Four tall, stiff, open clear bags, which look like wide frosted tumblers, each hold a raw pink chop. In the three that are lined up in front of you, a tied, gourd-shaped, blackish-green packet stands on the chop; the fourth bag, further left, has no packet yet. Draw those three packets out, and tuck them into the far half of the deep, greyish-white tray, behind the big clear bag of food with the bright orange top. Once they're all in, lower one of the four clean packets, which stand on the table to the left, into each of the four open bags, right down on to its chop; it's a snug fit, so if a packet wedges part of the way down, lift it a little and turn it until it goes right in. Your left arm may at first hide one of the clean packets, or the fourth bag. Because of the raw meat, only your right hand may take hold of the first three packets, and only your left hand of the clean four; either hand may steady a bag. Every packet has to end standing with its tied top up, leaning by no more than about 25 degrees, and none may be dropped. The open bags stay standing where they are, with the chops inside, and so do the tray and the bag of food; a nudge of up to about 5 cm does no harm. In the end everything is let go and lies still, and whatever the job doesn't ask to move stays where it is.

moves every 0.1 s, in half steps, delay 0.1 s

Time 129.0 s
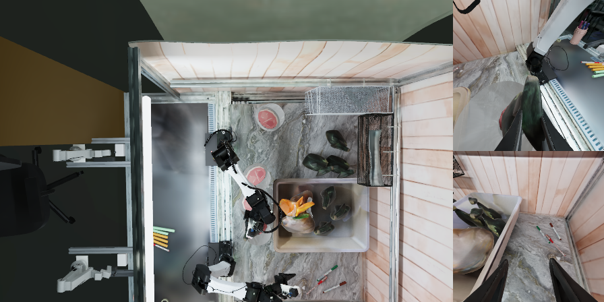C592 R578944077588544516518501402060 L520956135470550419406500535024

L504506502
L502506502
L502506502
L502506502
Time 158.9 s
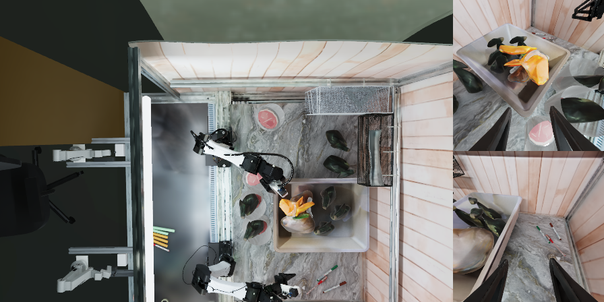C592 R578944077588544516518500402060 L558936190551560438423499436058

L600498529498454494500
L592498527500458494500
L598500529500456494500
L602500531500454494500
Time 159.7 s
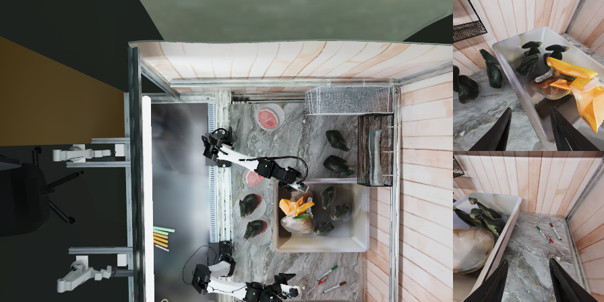C592 R578944077588544516518500402060 L583939194570559459450500413058

L594504527500454492500
L598504529500452492500
L588502527500456492500
L590508527500454492500
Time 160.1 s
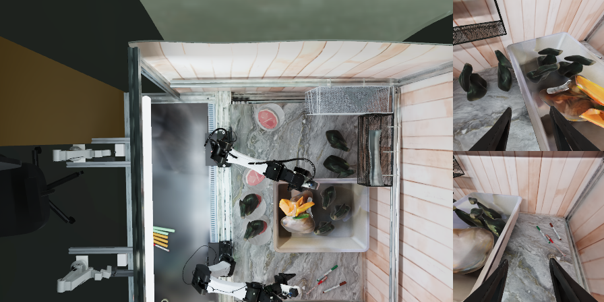C592 R578944077588544516518500402060 L596941196577558473467500406058

L590510529500452492500
L582506525502456492500
L584512523502454492500
L584516523502452492500
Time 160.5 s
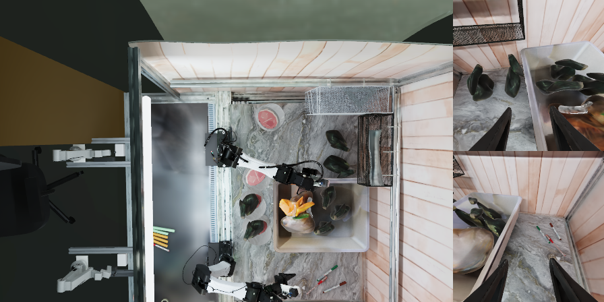C592 R578944077588544516518500402060 L608944198581557487485500401058

L576514521502456492500
L576520521504454492500
L570522521504454494500
L568518519504456494500
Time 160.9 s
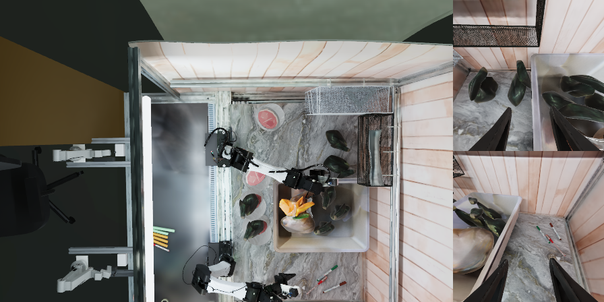C592 R578944077588544516518500402060 L620947199584555502503500400058

L544518519504466496500
L530522524506470500500
L524522522506472502500
L528520518506472500500
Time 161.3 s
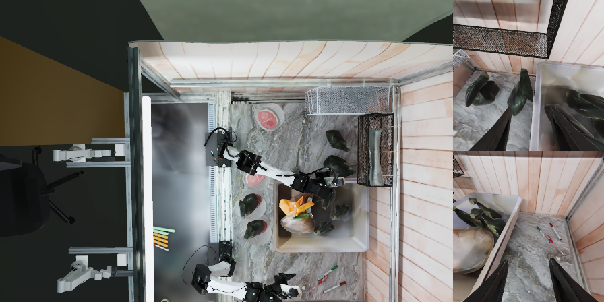C592 R578944077588544516518500402060 L628948200585552513516498401058

L524528516508476504500
L516534516508478506500
L514532516508480506500
L512530514508480506500
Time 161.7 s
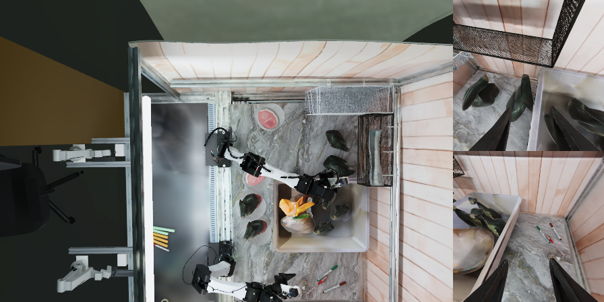C592 R578944077588544516518500402060 L633948200584551519523497403058

L512528514508480506500
L512528514510482506500
L504530514510486506500
L498530514510488506500
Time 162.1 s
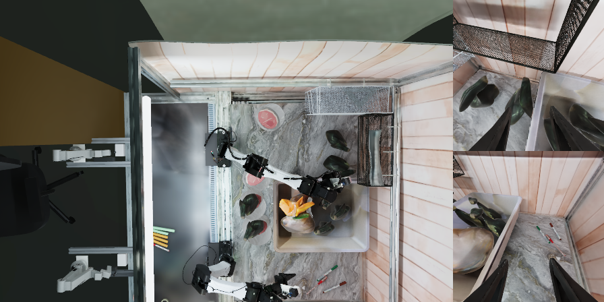C592 R578944077588544516518500402060 L636949200584550523528497404058

L496526512510490506500
L496526512510490506500
L496526512508490508500
L496528510508490508500
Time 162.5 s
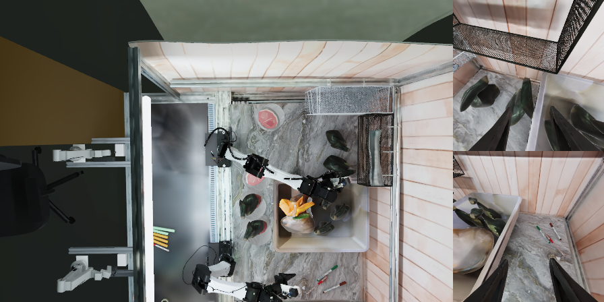C592 R578944077588544516518500402060 L636949200583550524529497404058

L496524510508492506500
L496516506506496504500
L498506504
L498502504
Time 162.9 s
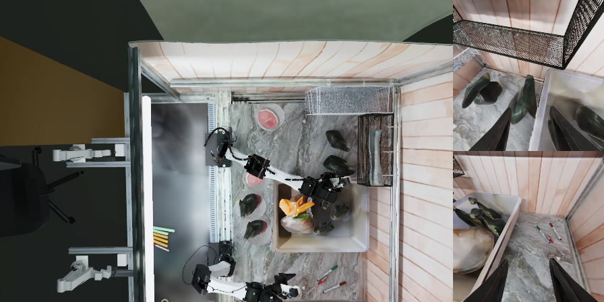C592 R578944077588544516518500402060 L636952201581551528533501405058

L498504502
L498504500
L498504500
L498504500
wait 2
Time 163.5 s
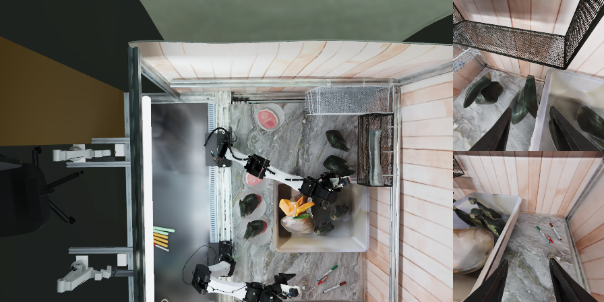C592 R578944077588544516518500402060 L636952202581551529533501406058

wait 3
L500496500
L518514506
L530528510
L536534509
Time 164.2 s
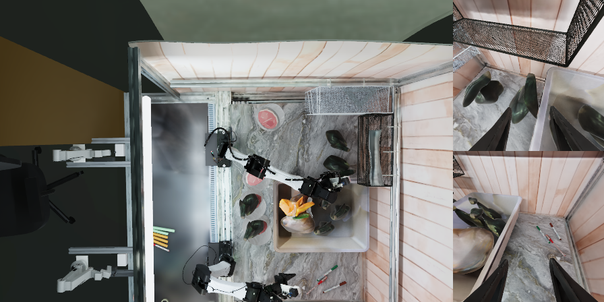C592 R578944077588544516518500402060 L636953202581551529533502406059

L540542507
L538540509
L536528509
L534516506
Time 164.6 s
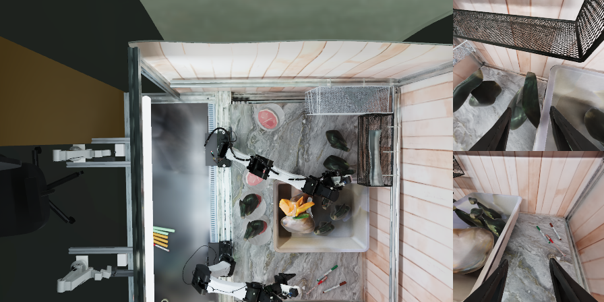C592 R578944077588544516518500402060 L639960203580552530533503406059

L530508504496502496500
L530504502496502494500
L530502502496502494500
L530500504496502494500
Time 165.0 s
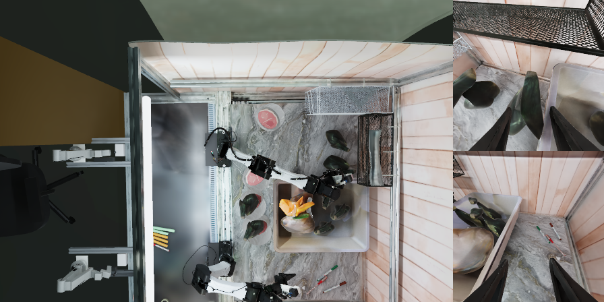C592 R578944077588544516518500402060 L641963204579553530533503406059

L530500504496502494500
L526498504498502494483
L522494502498502494483
L520492500498502494490
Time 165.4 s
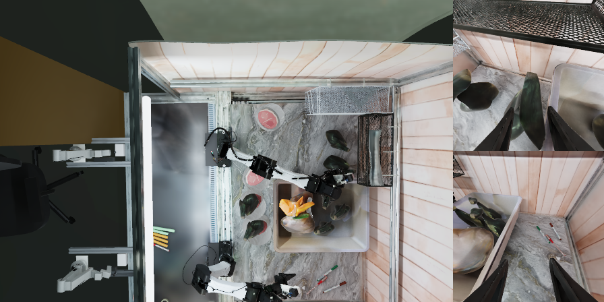C592 R578944077588544516518500402060 L643965204580553530533503406047

L518490500496502496500
L518492500
L516492500
L510498502498502498460
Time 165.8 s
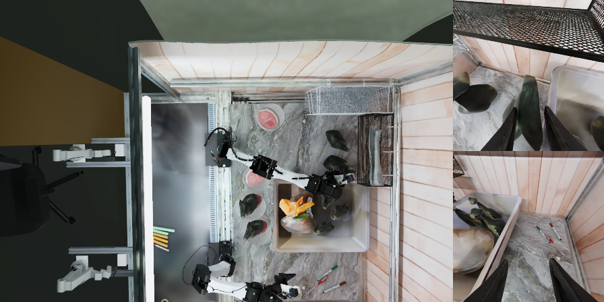C592 R578944077588544516518500402060 L644964204580552529533502406042

L506500502500500500460
L504500500500500498473
L504500500500500500477
L502500500500500498477
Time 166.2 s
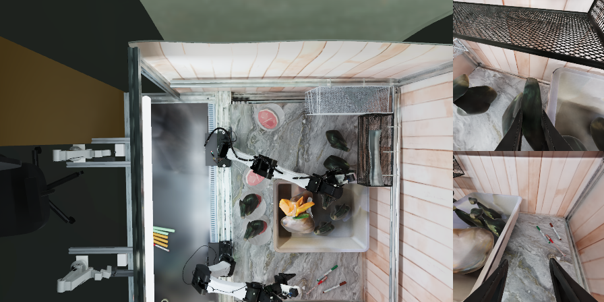C592 R578944077588544516518500402060 L645963204581552529533502406023

L502500500500500498477
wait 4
L488480500
L474458500
L446438509
L416418519
L396408529500502498490
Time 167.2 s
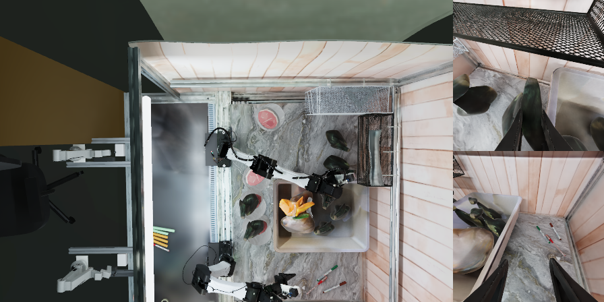C592 R578944077588544516518500402060 L643963205581552529533502405023

L391400538
L399390539500502490490
L428392525498502484490
L434386527498502482490
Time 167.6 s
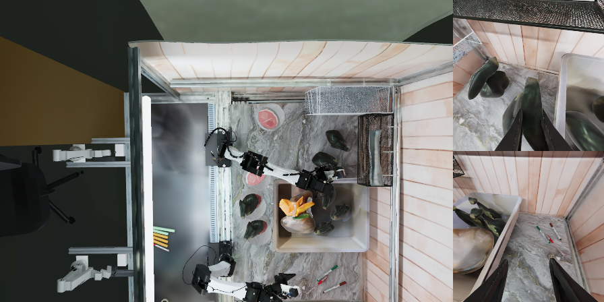C592 R578944077588544516518500402060 L629960209578556528531504405023

L432388529498502480490
L421388537500502482490
L436394533500500482490
L431372537498502478490
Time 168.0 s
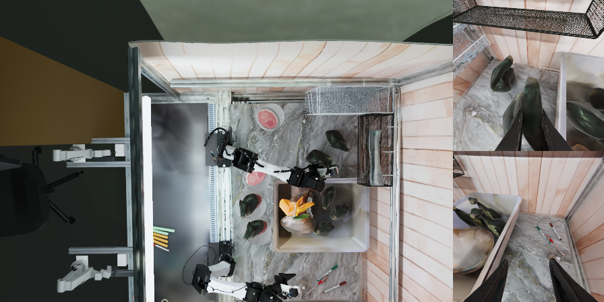C592 R578944077588544516518500402060 L619954213579555526529503404023

L417360543498504478490
L427386537500502482490
L419372543500504482490
L413370547500506482490
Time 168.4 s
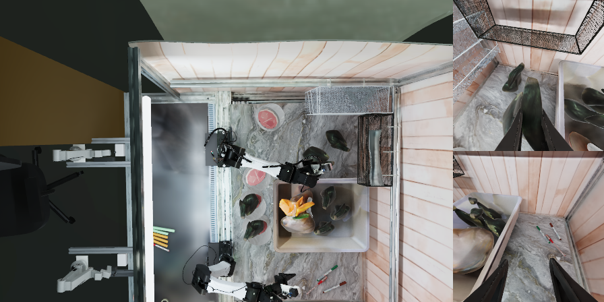C592 R578944077588544516518500402060 L611941218583550524527500404023

L399370557502508486490
L417394547502506488490
L415390547502506488490
L413390545502510488490
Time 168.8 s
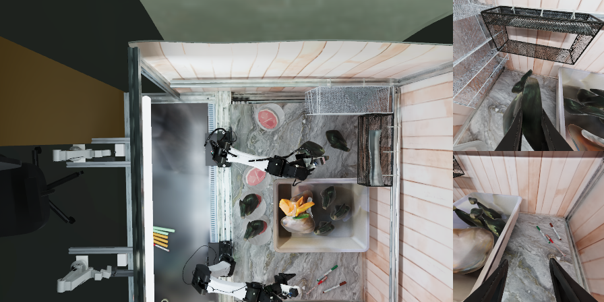C592 R578944077588544516518500402060 L601927225586546521525498403023

L401378553500512488490
L417380541500508484490
L411362541500510478490
L407362541500514478490
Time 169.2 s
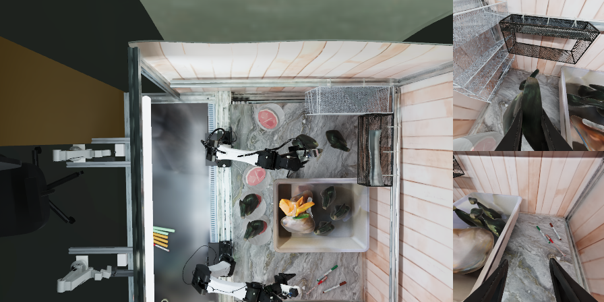C592 R578944077588544516518500402060 L591918234586547519523498403023

L403378545500516480490
L399386549500512480490
L401398537500516480490
L426418511500516482490
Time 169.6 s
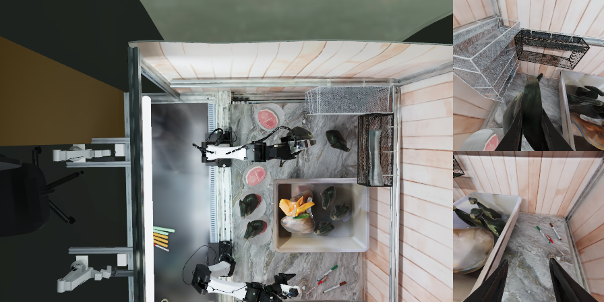C592 R578944077588544516518500402060 L581906244588543517521495402023

L428430513502516482490
L424438519502518482490
L412436529502518480490
L424434515506516480490
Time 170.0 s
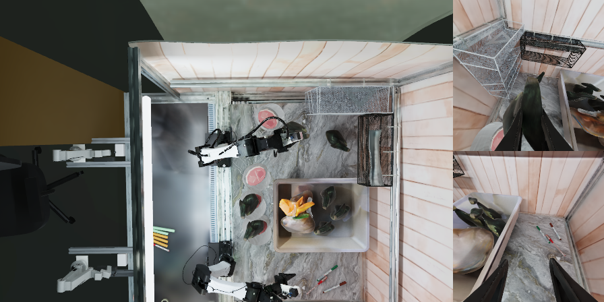C592 R578944077588544516518500402060 L572903253589543514520492402023

L428440501508522478490
L430448497506526478490
L428452507506524478490
L424462511508524480490
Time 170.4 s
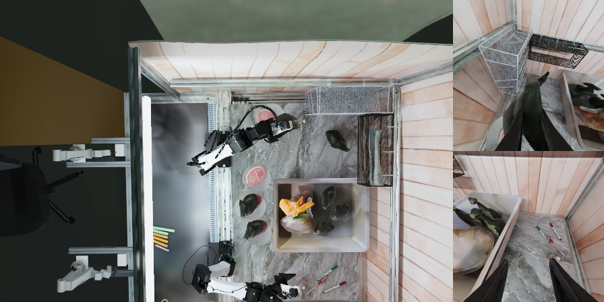C592 R578944077588544516518500402060 L562900263590540515520490403023

L432474497508530482490
L440482491508532484490
L462480471508532486490
L479482458506534486490
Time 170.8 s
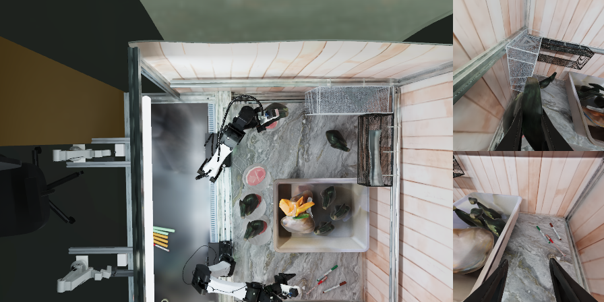C592 R578944077588544516518500402060 L550900274592536517522490403023

L483482460504530488490
L487488460504526488490
L489496464506520490490
L497500456506520490490
